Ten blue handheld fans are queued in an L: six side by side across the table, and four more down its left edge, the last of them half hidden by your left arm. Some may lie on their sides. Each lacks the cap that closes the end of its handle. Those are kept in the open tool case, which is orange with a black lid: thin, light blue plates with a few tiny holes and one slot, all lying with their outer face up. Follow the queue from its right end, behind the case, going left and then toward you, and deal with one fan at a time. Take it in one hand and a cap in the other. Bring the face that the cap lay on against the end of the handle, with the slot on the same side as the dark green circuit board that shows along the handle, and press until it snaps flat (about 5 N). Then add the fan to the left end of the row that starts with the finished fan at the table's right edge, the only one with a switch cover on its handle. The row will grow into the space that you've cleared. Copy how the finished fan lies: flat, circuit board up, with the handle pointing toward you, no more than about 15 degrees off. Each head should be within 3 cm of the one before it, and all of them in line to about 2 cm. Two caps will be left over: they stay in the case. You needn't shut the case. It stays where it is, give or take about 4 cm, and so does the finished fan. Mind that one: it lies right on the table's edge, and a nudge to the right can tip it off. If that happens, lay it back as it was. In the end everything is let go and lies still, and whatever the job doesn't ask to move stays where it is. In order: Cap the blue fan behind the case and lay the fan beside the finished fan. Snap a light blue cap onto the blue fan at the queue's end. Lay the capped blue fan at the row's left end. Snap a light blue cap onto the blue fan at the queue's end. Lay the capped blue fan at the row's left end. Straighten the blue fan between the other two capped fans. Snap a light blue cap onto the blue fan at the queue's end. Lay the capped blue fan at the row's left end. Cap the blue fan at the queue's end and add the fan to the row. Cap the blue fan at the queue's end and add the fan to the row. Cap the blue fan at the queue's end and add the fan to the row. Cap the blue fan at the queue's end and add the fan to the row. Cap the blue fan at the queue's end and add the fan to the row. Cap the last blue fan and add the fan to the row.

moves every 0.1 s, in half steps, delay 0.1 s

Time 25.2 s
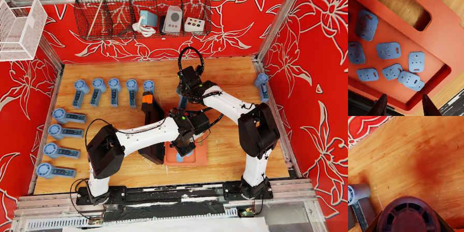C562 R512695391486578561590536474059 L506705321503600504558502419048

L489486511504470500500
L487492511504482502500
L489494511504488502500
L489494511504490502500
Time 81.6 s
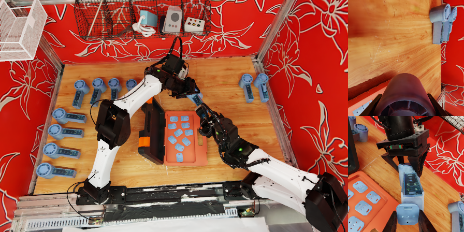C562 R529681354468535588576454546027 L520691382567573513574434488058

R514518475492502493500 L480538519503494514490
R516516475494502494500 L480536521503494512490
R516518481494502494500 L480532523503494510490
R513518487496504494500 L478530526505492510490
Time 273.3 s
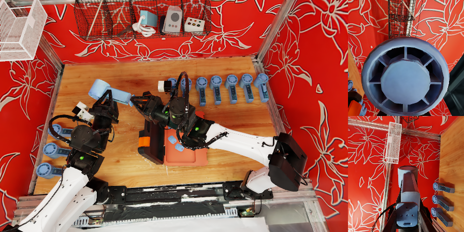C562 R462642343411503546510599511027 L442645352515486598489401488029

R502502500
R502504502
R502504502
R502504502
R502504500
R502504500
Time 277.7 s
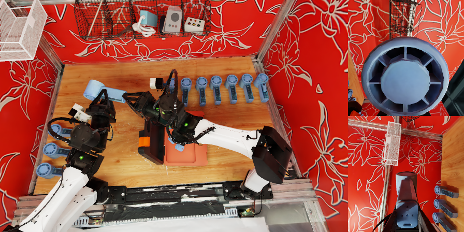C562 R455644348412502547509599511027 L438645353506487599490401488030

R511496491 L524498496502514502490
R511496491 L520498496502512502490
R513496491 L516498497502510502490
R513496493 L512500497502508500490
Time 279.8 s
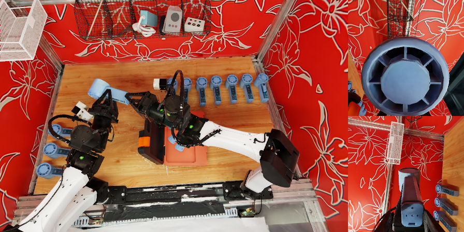C562 R458642345411501546508599513042 L441645352514485598490401487030

R498510502 L496504500
R498510502 L496504500
R515510493 L488504505498500500490
R531512486 L479504508498502500490
R550518478503498486500 L466518525489498507490
R558524474510496477500 L440534543481484515490
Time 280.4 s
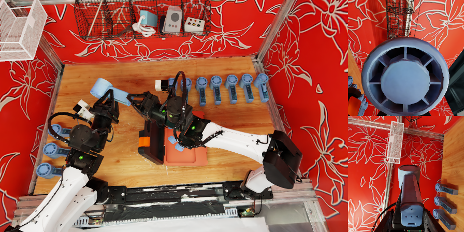C562 R461643344411502546508599512042 L445644352525485596490401487030

R562520475518494469500 L416552568468466524490
R564516477525492464500 L410560579461456531490
R558524480527492460500 L414570579455456537490
R554536482526490456500 L412576577453454542490
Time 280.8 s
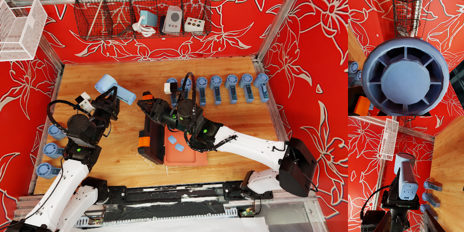C562 R470646341411509545520596520042 L446649358534497594499400498030

R550548482526490454500 L408574575452454544490
R550552482524490454500 L408576575452456548490
R548554482524488454500 L408582573452458550490
R547554484524488454500 L408586569452460552490
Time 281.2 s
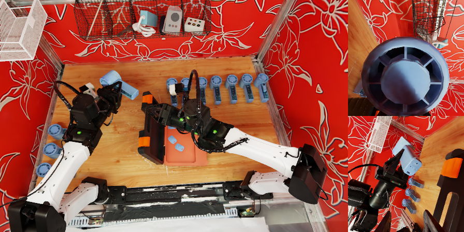C562 R477652339412522543537587532042 L446655368534520592516402515030

R545556484524486454500 L411588565452462554490
R545560484522486452500 L411586561451464556490
R543562483520486451500 L411586557451468558490
R543562483520484453500 L414588551453472563490
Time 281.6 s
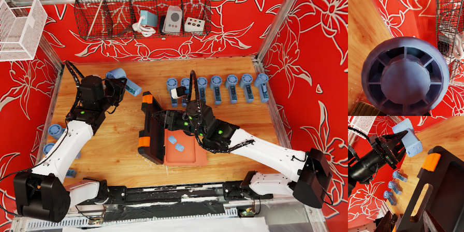C562 R482660338416535542552573544042 L448663378533542585533411531030

R544564481518484453500 L414590547453476565490
R546564482516484453500 L418592544455478567490
R544562481516482453500 L423590538454482569490
R543564483516482453500 L423590536456486571490
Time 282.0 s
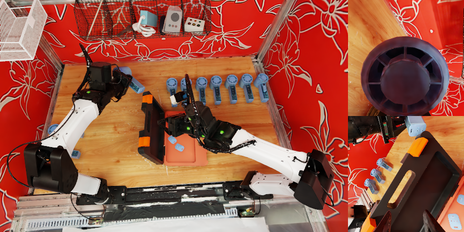C562 R487669336422549538562557553042 L451671387532560574550423540030

R543566483514480453500 L421588532458490571490
R543568485512480453500 L422588528460492573490
R543572485510480451500 L424590522460496575490
R541576485510480451500 L428588520462500575490
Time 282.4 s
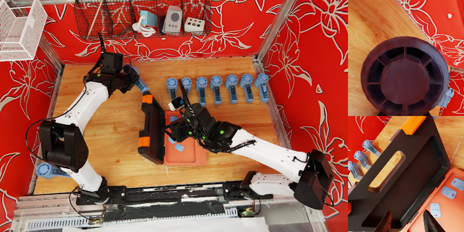C562 R491677334429561535566540564042 L456678393531574560567438542030

R541578485508480450500 L428586516466504576490
R539576483508478450500 L429584512468506578490
R539576483506476450500 L431580509470508578490
R540576479504474452500 L435578509472512578490
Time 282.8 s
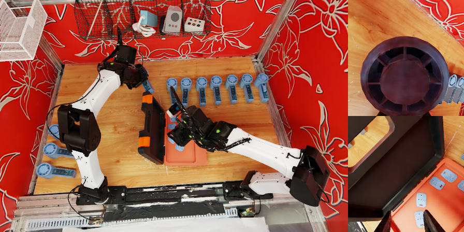C562 R496687333440574531566523571042 L464685398528584547582453534030

R536574477504472454500 L437576507476516578490
R534570477504472454500 L437574505480518579490
R528570476503474458500 L440570503484516577490
R526566480501478464500 L437562505490514573490
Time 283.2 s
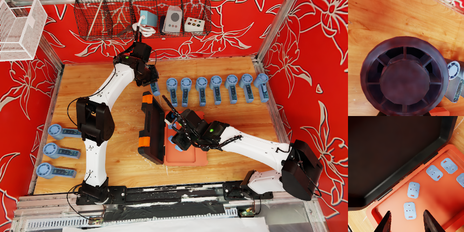C562 R499698331452584526560509580042 L474692400525589537593467518030

R521552484500482472500 L425556506493506570490
R519544485500488478500 L413552511497498564490
R517536485499492484500 L404550517499492558490
R513532485497494488500 L400548520502486554490
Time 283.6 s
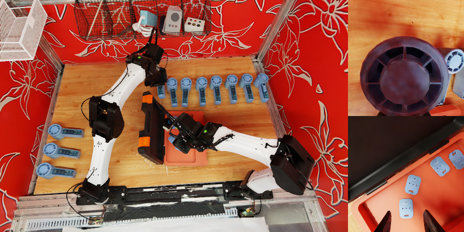C562 R501705330460588524554502584042 L482696400522592533597475503030

R511526489499496490500 L400546522502484552490
R507522492499496492500 L404542525504482550490
R509520491499496492500 L400540522504482550490
R509520491497498492500 L394542520502480550490
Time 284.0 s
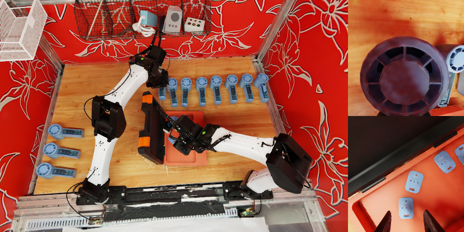C562 R502708329462590523553501585042 L483699399522592532597477500030

R511520489497498492500 L388544519502478550490
R511518489497498492500 L384546517500478550490
R511514489496498494500 L384548517500478550490
R509510491496498494500 L384546515500476552490
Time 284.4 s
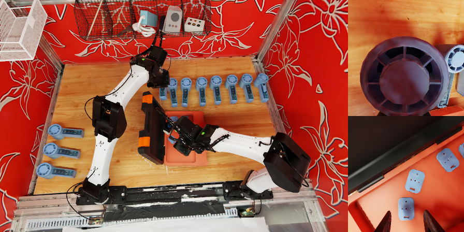C562 R502710329463590522552501585042 L484699400522592532597477498030

R509508491498498494500 L384544515500476550490
R509506491498500494500 L384542517500476550490
R509506491498500494500 L384542515500476550490
R509506491496500494500 L384542515500476550490
R509506493496500494500 L393540512500478548490
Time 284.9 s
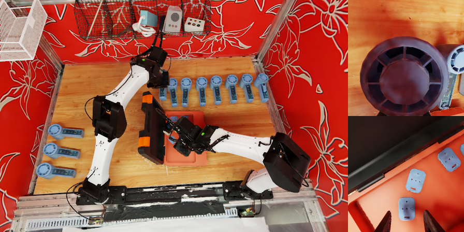C562 R502711328463590522552500586042 L483700400520593532598479499030

R508506495 L401530512501480544490
R504502496 L419514514505484539490
L437508511505488535490
L455498513510490529490
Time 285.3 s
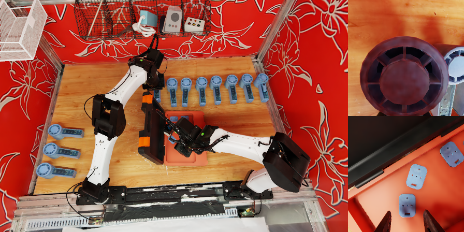C562 R503712327466592521552500586042 L475705400510595529599488505030

R498498502 L465490515512492523490
R496496504 L473486516513494519490
R496496504 L479488514511494515490
R496496504 L485486513509496511490
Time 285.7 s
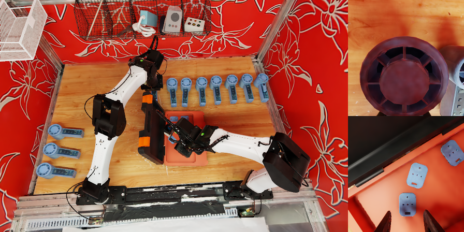C562 R504712327466592520552500586042 L472706400502595530600496507030

R496496504 L489488511508496507490
R496496504 L495488508506498502490
R496496504 L500490506
R496496504 L504490504
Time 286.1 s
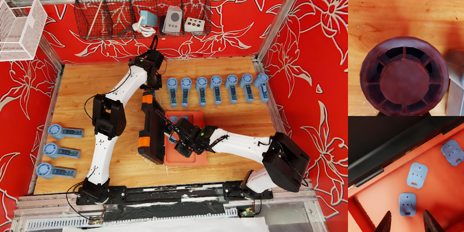C562 R504712327466592520552500586042 L469706401497595532600500508030

R498496502 L504492502
L504492500
L504492500
L502494500
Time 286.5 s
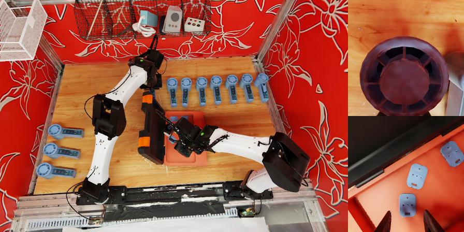C562 R503712327466592520552500586042 L470705402497594533600500508030

L502492500
L502494500
L502494500
L502494500
L502494500
L502494498
L502494500
L502494500
L527502492500506498490
L547508488502510498490
L549508488502510498490
L535526489500506498490
L512536495
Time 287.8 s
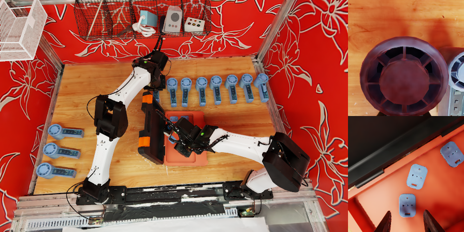C562 R503712327466592520552500586042 L476706400500594534600499504030

L498542498
L494536504
L496532506
L496530506
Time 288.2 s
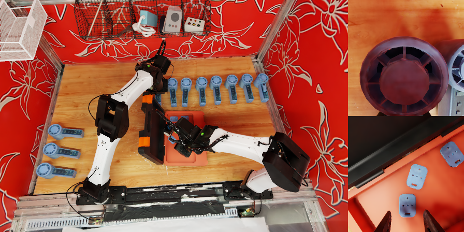C562 R503712327466592520552500586042 L477710399500594533600499502030

L494524504
L494522504
L494522504498498500490
L494524502
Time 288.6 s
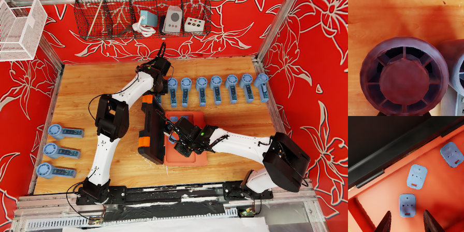C562 R503711327466592521552500586042 L477713399500594534600499502030

L492526499
L492528499
L490528497
L492520499
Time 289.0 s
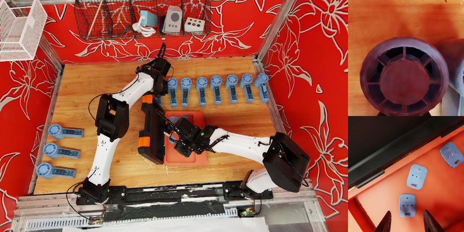C562 R503711327466592521552500586042 L477714399501594534600498502030

L492518501
L492518501
L492518499
L492518499
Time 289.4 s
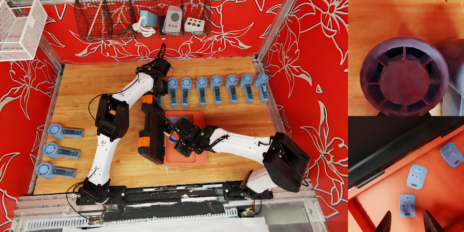C562 R503711327466592521552500586042 L477714399501594534600498502030

L494516498
L496514498
L498512498
L500512498
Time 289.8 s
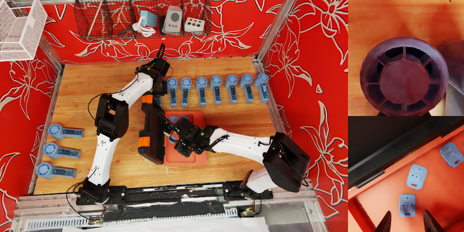C562 R503711327466592521552500586042 L476715399501594534600498503030

L500512498
L500512498
L500512498
L500512498
L500510498
L500504498
L500506498
L500506498
L500504498
L500506498
L500504498
L500504498
L500504500
L500504500
L500504498
L500504498498500502521
L500504500500500502521
